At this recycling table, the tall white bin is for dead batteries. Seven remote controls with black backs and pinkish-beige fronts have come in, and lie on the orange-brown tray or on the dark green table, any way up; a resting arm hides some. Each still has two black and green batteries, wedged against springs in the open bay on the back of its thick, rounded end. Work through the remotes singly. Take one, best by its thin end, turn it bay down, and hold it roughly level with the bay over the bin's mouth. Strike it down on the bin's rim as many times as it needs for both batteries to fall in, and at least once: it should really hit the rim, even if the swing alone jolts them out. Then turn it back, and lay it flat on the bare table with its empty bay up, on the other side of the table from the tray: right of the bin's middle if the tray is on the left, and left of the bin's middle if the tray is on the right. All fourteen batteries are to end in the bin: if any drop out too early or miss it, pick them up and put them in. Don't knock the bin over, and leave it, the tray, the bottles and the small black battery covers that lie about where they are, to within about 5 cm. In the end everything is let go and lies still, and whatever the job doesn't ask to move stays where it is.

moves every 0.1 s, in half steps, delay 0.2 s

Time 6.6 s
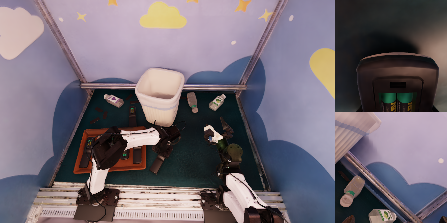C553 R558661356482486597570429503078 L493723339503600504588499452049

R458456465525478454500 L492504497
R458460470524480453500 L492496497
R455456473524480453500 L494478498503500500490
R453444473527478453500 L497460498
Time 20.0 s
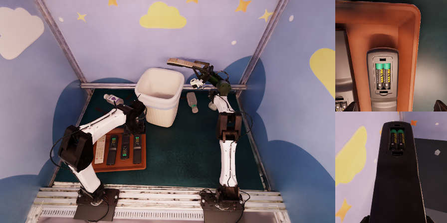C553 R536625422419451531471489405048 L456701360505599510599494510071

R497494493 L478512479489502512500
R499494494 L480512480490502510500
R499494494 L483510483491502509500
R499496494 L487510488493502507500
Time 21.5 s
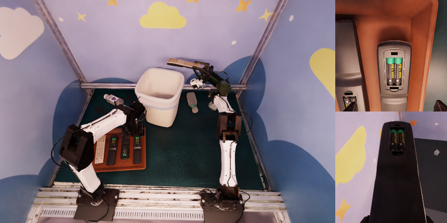C553 R536625421418451531471490405048 L453702358500600505600499509071

R500496497
R500496497
R500496497
R500496497
R500496497
R500496497
R491526499497492488490
R483556500493486475490
R482562502494484474490
R477584508490480466490
R477612518483478461490
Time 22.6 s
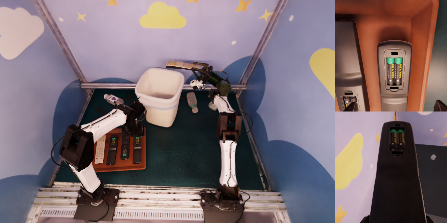C553 R534626419414456527474492404048 L453702358500600505600499509071

R476644530483492483490
R479658536483506510490
R498586530483502503490
R515478510495492487490
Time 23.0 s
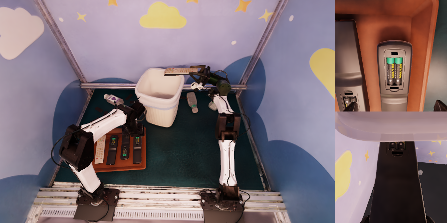C553 R531635418408468521480494402048 L453702358500600505600499509071

R522428503500496493490
R530434509494508515490
R533478529482518536490
R530474531488522548490
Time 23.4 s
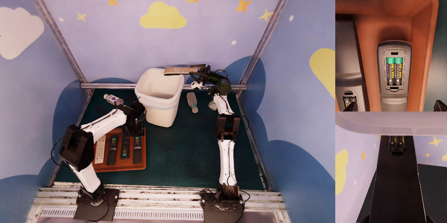C553 R532629416407469518481501402048 L453702358500600505600499509071

R514494522497512525490
R496514512501500498490
R481546506499488477490
R473584510493480465490
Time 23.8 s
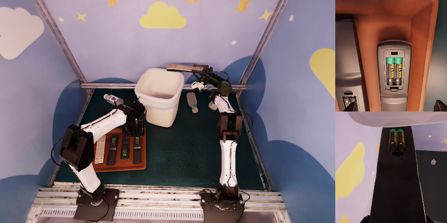C553 R535629420413460527475488404048 L453702358500600505600499509071

R471626526489492485490
R472658539485504511490
R476638537483508517490
R496532517494500501490
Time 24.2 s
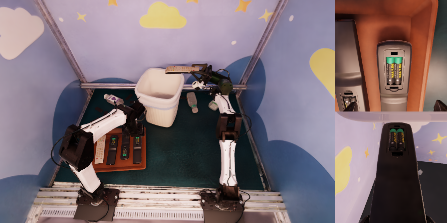C553 R533632418408468521479496402048 L453702358500600505600499509071

R517442504500490480490
R530418507500498493490
R540434513494510515490
R534488532482516536490
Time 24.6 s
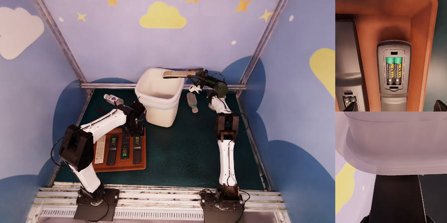C553 R530633417407468519481499402048 L453702358500600505600499509071

R526492536485520548490
R517480522497518539490
R509466509506514529490
R504458498512508518490
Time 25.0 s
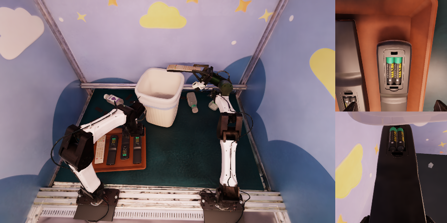C553 R536630420412461528475488404048 L453702358500600505600499509071

R502468497511506513490
R503478500507506510490
R502480501506504509490
R500484500505504506490
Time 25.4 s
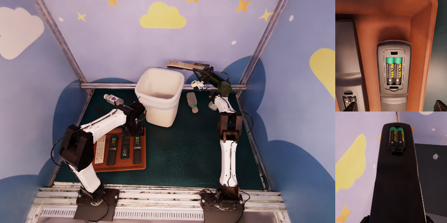C553 R536627421416454530473488405048 L453702358500600505600499509071

R498488499
R498492499
R498494499
R500496497
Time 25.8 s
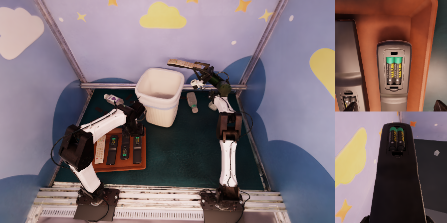C553 R536626421418451531471489405048 L453702358500600505600499509071

hold
hold
hold
hold
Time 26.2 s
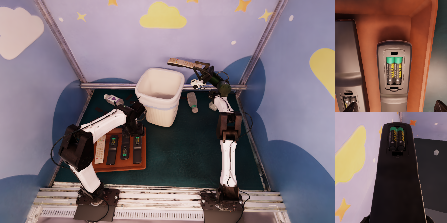C553 R536625421418451530471490405048 L453702358500600505600499509071

R489530502495492487490
R479560505491486474490
R478568504491484471490
R473602513485480462490
R473640525475476455490
R480640532472480463490
R480654538471494489490
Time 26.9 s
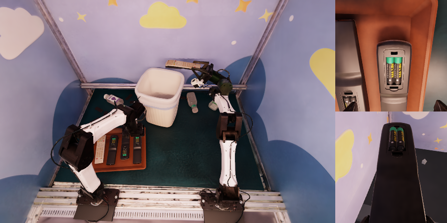C553 R533624417411459522475501403048 L453702358500600505600499509071

R479656536477506515490
R496586527479500502490
R513484507490490483490
R530430499499496492490
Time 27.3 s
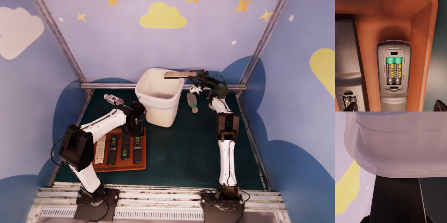C553 R530641420409466523479491403048 L453702358500600505600499509071

R539444508492508511490
R538500532477516533490
R532504538480520545490
R525498527490516535490
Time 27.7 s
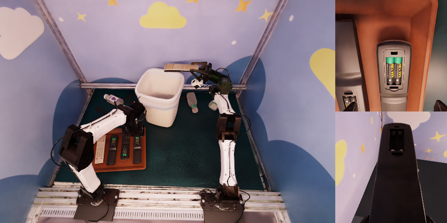C553 R532625416409464520478501402048 L453702358500600505600499509071

R516488512499512522490
R508488503502506511490
R505498503501504506490
R503508507
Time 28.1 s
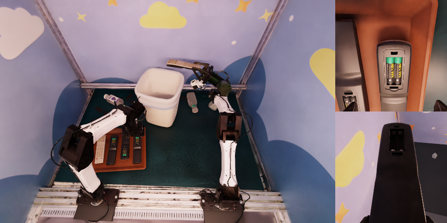C553 R536625420417453529472490405048 L453702358500600505600499509071

R501516508
R501518508
R500516507
R499510504
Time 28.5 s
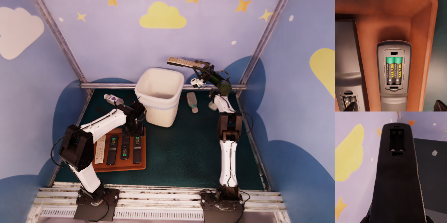C553 R536624420418451530471491405048 L453702358500600505600499509071

R500508503
R499508504
R500508503
R500506503
R500506503
R500506503
R500506503
R499506502
R500506503
R500506503
R499504502
R499504502
R500504503
R499504502
R499504502
R499504502
R501504496490496500490
R503506490483492500490
R503502472470488501490
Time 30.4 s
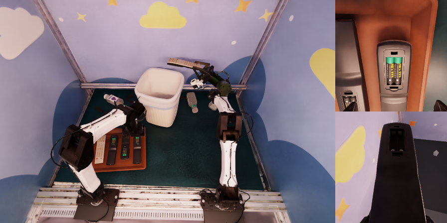C553 R536625421418451530471490405048 L453702358500600505600499509071

R503478448464482502490
R500452421463480503490
R497436407467478506490
R492444401464480509490
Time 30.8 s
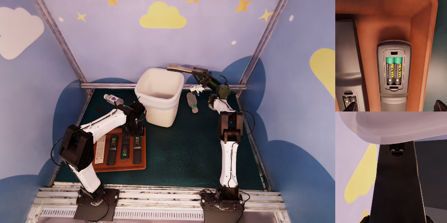C553 R536633421418456537476468408048 L453702358500600505600499509071

R490460404461480514490
R486476409457482516490
R485478411456484520490
R479476409457486526490
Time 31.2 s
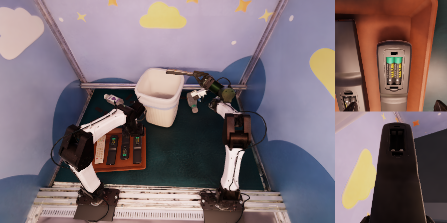C553 R535629408418459540485448416048 L453702358500600505600499509071

R475472408459488530490
R474474413460490533490
R478480418457494536490
R481488423456496537490
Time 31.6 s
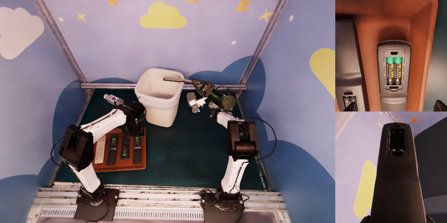C553 R531629394420461545497428431048 L453702358500600505600499509071

R483494424456498537490
R485500428458500539490
R486504431457502540490
R486510434458502541490
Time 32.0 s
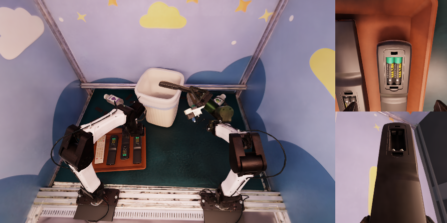C553 R526631381425459553511415449048 L453702358500600505600499509071

R488516437458504541490
R491522440458504541490
R493528441457506540490
R493530441457506540490
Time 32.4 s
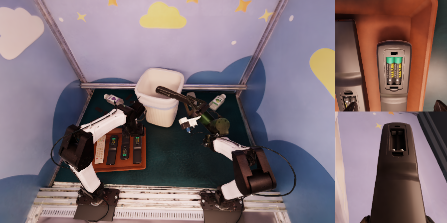C553 R522635369433460563526408469048 L453702358500600505600499509071

R492534443457506540490
R494538447457504540490
R496544450455504539490
R497548453453506538490
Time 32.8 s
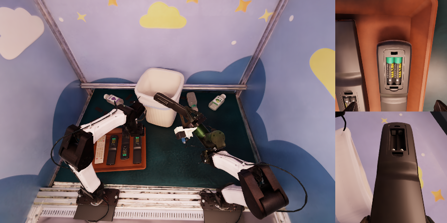C553 R518643359441465573540409490048 L453702358500600505600499509071

R494548454453504538490
R494550457453506538490
R495554462452506540490
R494556464450508538490
